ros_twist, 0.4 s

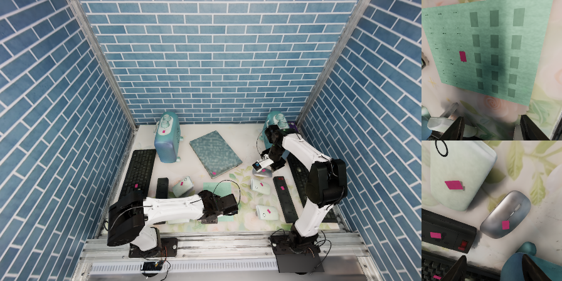R 337 -250 113, 1 0 -100, 89 45 1, 59. L 140 63 82, 38 1 -93, -93 3 -38, 59. Camera -129 64 884, 64 -1 -77, -2 -100 0

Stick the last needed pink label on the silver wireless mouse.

right_twist: {linear: {x: 0.001, y: -0.001, z: -0.002}, angular: {x: 0.00, y: 0.00, z: 0.00}}
right_gripper: {position: 0.060}
left_twist: {linear: {x: 0.001, y: -0.002, z: 0.002}, angular: {x: -0.03, y: 0.00, z: 0.00}}
left_gripper: {position: 0.060}
